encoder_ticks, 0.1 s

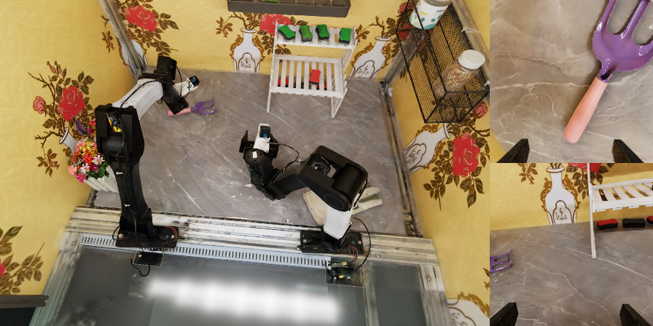R joints 54 104 35 54 52 20, 342 -59 127, 99 2 -15, 0 -99 -14, 79. L joints -7 122 99 -39 -6 49, 520 267 95, 47 5 -88, -70 -59 -41, 68. Camera -171 -36 897, 46 2 -89, 3 -100 -1
2662,3230,2449,2663,2641,2279,79,1969,3434,3177,1603,1984,2601,68

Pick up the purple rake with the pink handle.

2739,3269,2498,2678,2718,2316,79,1954,3542,3377,1369,1986,2751,62
